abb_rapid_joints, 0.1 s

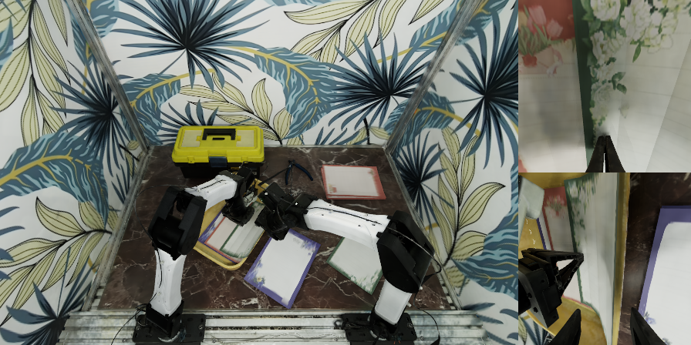R joints 48 104 74 -34 -4 80, 276 31 100, 22 39 -89, -46 -77 -45, 46. L joints -27 119 84 -54 8 2, 333 108 21, -7 -12 -99, -49 -86 14, 0. Camera -112 55 883, 62 -1 -78, -1 -100 1
T_ROB_R: MoveAbsJ [48.3,103.5,74.2,-34.1,-4.5,80.3], vmax, fine, tool0;
T_ROB_R: g_MoveTo 46.1;
T_ROB_L: MoveAbsJ [-27.2,119.3,83.9,-53.6,7.6,2.4], vmax, fine, tool0;
T_ROB_L: g_MoveTo 0.0;

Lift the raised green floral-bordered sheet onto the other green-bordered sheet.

T_ROB_R: g_MoveTo 42.9;
T_ROB_L: MoveAbsJ [-27.6,119.9,83.2,-53.6,9.4,2.4], vmax, fine, tool0;
